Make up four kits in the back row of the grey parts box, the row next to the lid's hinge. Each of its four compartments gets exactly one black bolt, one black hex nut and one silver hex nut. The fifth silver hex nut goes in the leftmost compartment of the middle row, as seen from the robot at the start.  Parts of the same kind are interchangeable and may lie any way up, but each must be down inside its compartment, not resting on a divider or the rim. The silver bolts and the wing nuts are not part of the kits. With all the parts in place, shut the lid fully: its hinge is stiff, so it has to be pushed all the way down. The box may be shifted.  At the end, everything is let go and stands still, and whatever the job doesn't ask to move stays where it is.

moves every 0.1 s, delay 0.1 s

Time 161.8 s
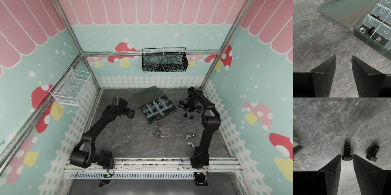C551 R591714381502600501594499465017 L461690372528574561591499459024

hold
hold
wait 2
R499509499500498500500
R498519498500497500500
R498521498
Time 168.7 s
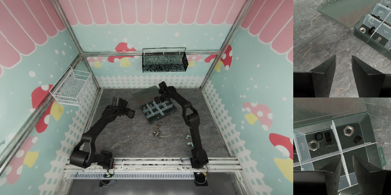C551 R543707406504593536597488520017 L461690372528574561591499459024

R556504472491523505500
R556504472491524505500
R557503472492523506500
R557503472492523506500
R556505472492523506500
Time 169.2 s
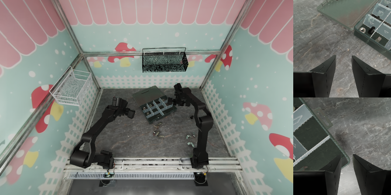C551 R571708392507598520598497481017 L461690372528574561591499459024

R555508472491523505500
R554513472491524505500
R554516472492524505500
R544514477493519505500
R535511482495515504500
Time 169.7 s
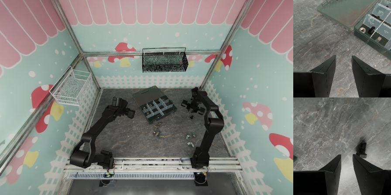C551 R598713378503600504582499443017 L461690372528574561591499459024

R518506491497508502500
R505503497
hold
hold
hold
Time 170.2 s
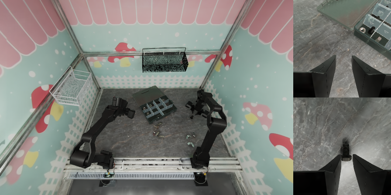C551 R605715374501600500577499436017 L461690372528574561591499459024

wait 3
R499508498500502500500
R498517498500505500500
R498519498500504500500
R499517499
R500516500
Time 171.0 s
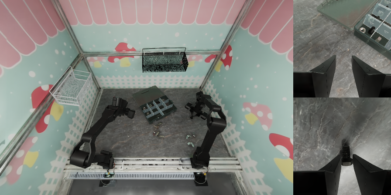C551 R604721374501600500573499432017 L461690372528574561591499459024

R500517499
R500510500500500500482
R500503499500500500482
R499500500500499500489
R500500499500499500489
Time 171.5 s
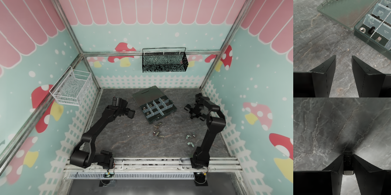C551 R604725374501600500573499432011 L461690372528574561591499459024

R500500500500500500489
R500493499
R499484499
R500471500
R500463500
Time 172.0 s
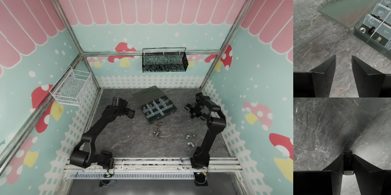C551 R604721374501600500574499433011 L461690372528574561591499459024

R500475500
R500492500
hold
hold
hold
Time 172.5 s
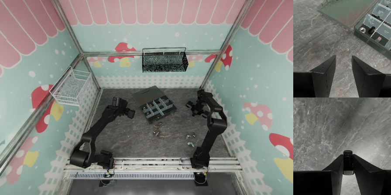C551 R604714374501600500574499433011 L461690372528574561591499459024

hold
R488496509502493499490
R476492519505486497490
R465487528507480495490
R463486532508478494490
R461486533509477495490
R461487532509477495490
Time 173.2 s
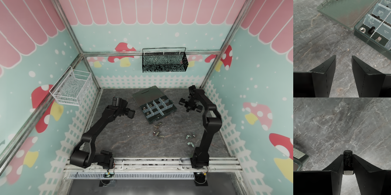C551 R590709385505599511590500456011 L461690372528574561591499459024

R460490532508478495490
R459492533508478494490
R460494533509478494490
R460496533509477494490
R460497534508477494490
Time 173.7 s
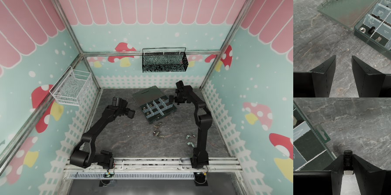C551 R570706402506596527600495494011 L461690372528574561591499459024

R459497533508477494490
R460498533509478495490
R460499532509477495490
R470507526506484496490
R480515519504491497490
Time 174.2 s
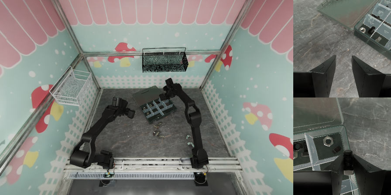C551 R550707418501591542594485531011 L461690372528574561591499459024

R490522513501497499490
R494523510
R497514505500500500514
R500504502501500500507
R500498500501500500507
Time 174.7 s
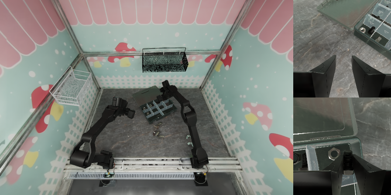C551 R546716423500590543592483536017 L461690372528574561591499459024

R500498500500500500495
hold
hold
hold
hold
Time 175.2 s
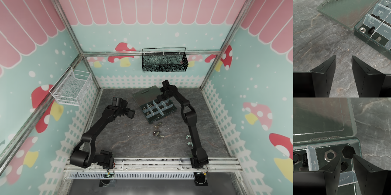C551 R546715423500590543592483536018 L461690372528574561591499459024

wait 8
R501487495
R502475490
R493467479501498503540
R482467471501496506540
R472471465500494507540
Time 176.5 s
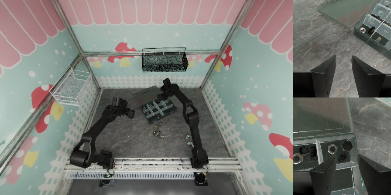C551 R544705417498590544592484537043 L461690372528574561591499459024

R469472465500494508526
R469475464500494508512
R469474464501495508500
R475479471501496506500
R480483477500496505500
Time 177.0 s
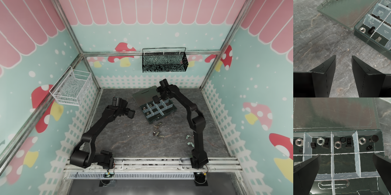C551 R529691400482588544589496545079 L461690372528574561591499459024

R490492489500498502500
R497498496
hold
hold
hold
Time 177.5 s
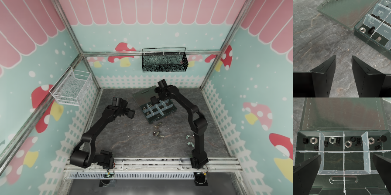C551 R525688396478587543588498548079 L461690372528574561591499459024

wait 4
R516498498501502501500 L501506513499494500500
R531498496501504501500 L503511525498489500500
R551495495502506501500 L505517539496483500500
R560494492502507500500 L505519547495480500500
R565493492503508501500 L506520550495479500500
R565493492503508501500 L505521550495478499500
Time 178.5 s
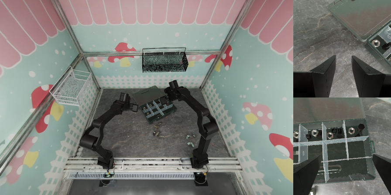C551 R547686394482586548592498538079 L463697388512578561598499482024

R564493492503508501500 L506521550495479499500
R565493492503508501500 L506522550495479500500
R564493492503508501500 L506521549495479500500
R563493492502508500500 L505521548495478500500
R551495493502506500500 L504517538496483499500
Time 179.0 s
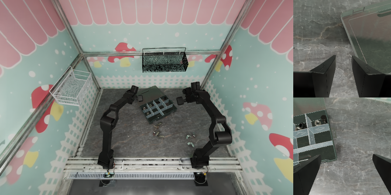C551 R580683390488583554597499524079 L466709413490583555598499519024

R538496494502504500500 L503512529497487500500
R518498497 L501507515498493500500
R506498499 L501501505
hold
hold
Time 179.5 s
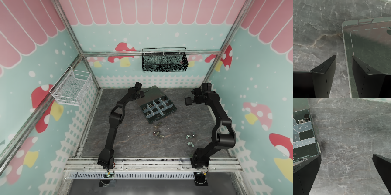C551 R592682388490582556598498519079 L467714423482585549594500535024

hold
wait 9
L498509505
L496519509
L496525511
L496523511
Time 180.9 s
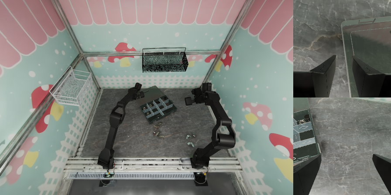C551 R592681388490582556598498519079 L466719425482585549594500535024

L498513506500500500476
L500504502500500500476
L500502500500500500490
L500502499
L500503499
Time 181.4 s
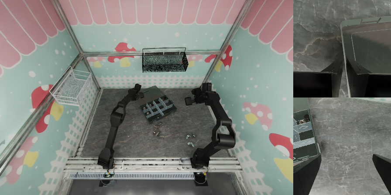C551 R592681388490582556598498519079 L465723427482585550594499535003

L499503499
L500502499
L500503499
L499502499
hold
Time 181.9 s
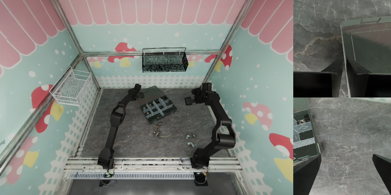C551 R592681388490582556598498519079 L465723427482584550594499535003

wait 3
L500492501
L498484502
L499474502
L500466501
L504458498504501500498
L505456495505501501498
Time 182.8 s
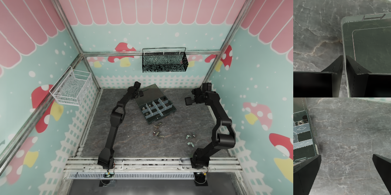C551 R592681388490582556598498519079 L464715427481586548594501535003

L508455491505500501498
L510455487504500500498
L513457483503500500498
L514460480
L514464477
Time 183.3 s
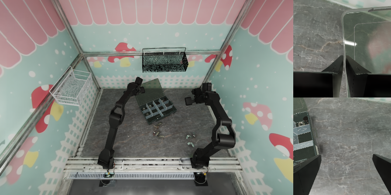C551 R592681388490582556598498519079 L468696421479583552594502535002

L516468475
L516474475500500498499
L515478476499500498499
L513483479499500498499
L512487481499500499499
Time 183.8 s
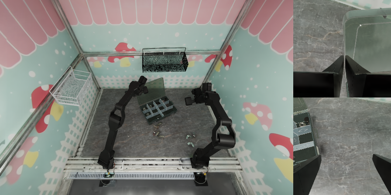C551 R592681388490582556598498519079 L475685409479584550594503535001

L507491490500500499520
L503493497501500499520
L501495501501500499515
L500495501
L501496500
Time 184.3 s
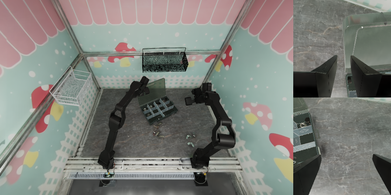C551 R592681388490582556598498519079 L477683405480585549594503535019

L502496501
L501496501
L500497500
hold
hold
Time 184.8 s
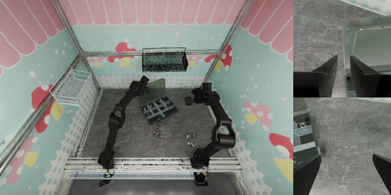C551 R592681388490582556598498519079 L478682405480584550594502535019

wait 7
L505494491
L509487481
L493488480502504494500
L474490485503508487500
L463493505505512482481
L465497519506515480481
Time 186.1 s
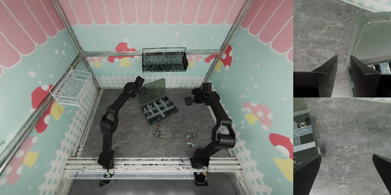C551 R592681388490582556598498519079 L473677399494584553595489528012

L471502534506516479494
L475505543505515480500
L490503545504513483500
L501504542503511486500
L522502533502506492500
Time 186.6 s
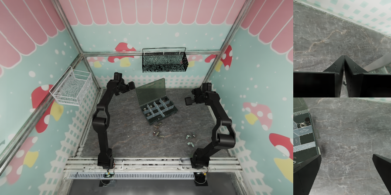C551 R592681388490582556598498519079 L461678418534575557590456504000

L535501525501502497500
L536496504
L529491486
L520487475
L519485469
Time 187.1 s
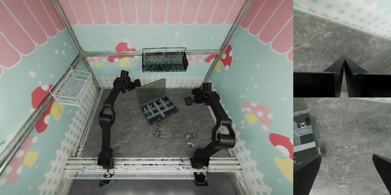C551 R592681388490582556598498519079 L475676421539573556588452501000

L523485460
L526487454
L528493450
L528498449499500500500
L527508449
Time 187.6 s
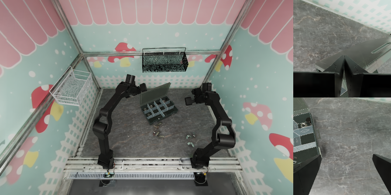C551 R592681388490582556598498519079 L487669400539572557588452500000

L527513449
L526522452
L525527454
L523534458499500499500
L522539460
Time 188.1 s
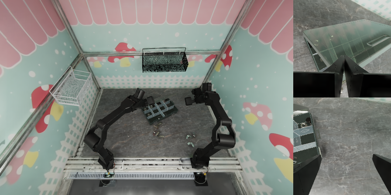C551 R592681388490582556598498519079 L500678375539573556588452500000

L518546467
L516549471
L511544480
L507537486
L503527492
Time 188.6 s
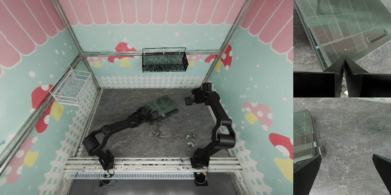C551 R592681388490582556598498519079 L508699360540573556588452500000

L502519496
L501513498
L501511498
L500509498
L501508498
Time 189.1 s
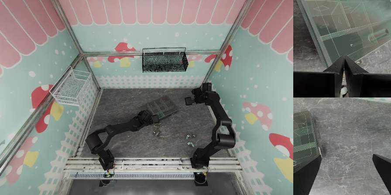C551 R592681388490582556598498519079 L509707358540572556588452500000

L500506499
L500507499
L500506500
L501505499
L500504499
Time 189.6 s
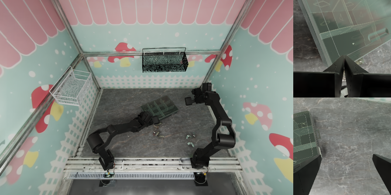C551 R592681388490582556598498519079 L509709358540572556588452500000

L500503499
L499503499
L499503499
L499504499
L499503500
L499503499
L500503499
L500503499
L499502499
hold
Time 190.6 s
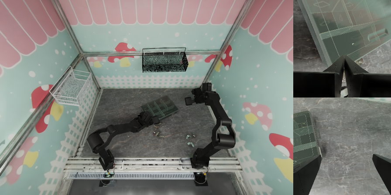C551 R592681388490582556598498519079 L509709358540572557587451500000

L499502500
L499503500
hold
L499502499
hold
L500503500
L500505499
L499505499
L498504499
L499504499
L499503499
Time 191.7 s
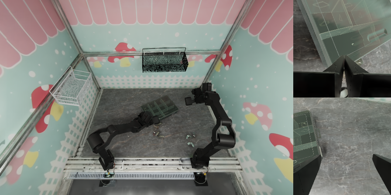C551 R592681388490582556598498519079 L510709358541571558587450499000

L498503499
L499504498
L499504498
L498504499
L498503499
L499504498
L498504499
L498504499
L498504499
L498504499
L499504498
L498504499
L497491499
L497478499
L494471498500503505540
L491470498501507508540
L485474497501512513540
L481477496500514515540
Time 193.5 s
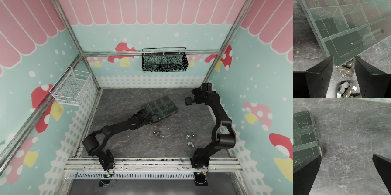C551 R592681388490582556598498519079 L506701357536576554591460495039

L480478496501514516531
L481477495501514516520
L480478496501514516500
L479477496501514516500
L481479496501513515500
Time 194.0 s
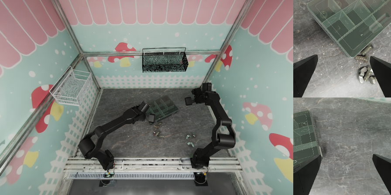C551 R592681388490582556598498519079 L497690355526585545595486471081

L482480496501512514500
L490488498500507508500
L496494500500502502500
L500498501
hold
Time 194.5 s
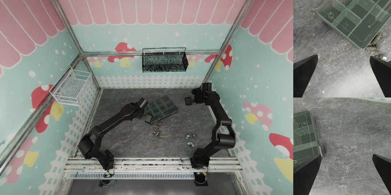C551 R592681388490582556598498519079 L491685354519589542591500459081

L500498500
hold
L500498500
hold
hold
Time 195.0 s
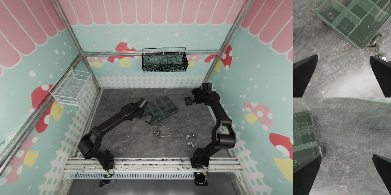C551 R592681388490582556598498519079 L491684354519589542591500459081

hold
hold
hold
hold
hold
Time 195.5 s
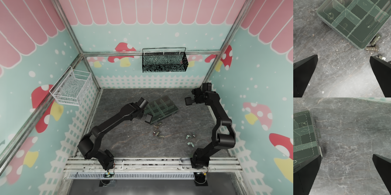C551 R592681388490582556598498519079 L491684354519589542591500459081

hold
hold
hold
hold
hold
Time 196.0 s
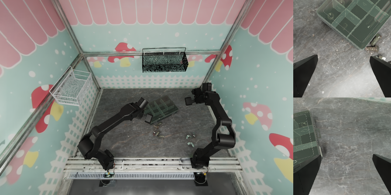C551 R592681388490582556598498519079 L491684354519589542591500459081

done
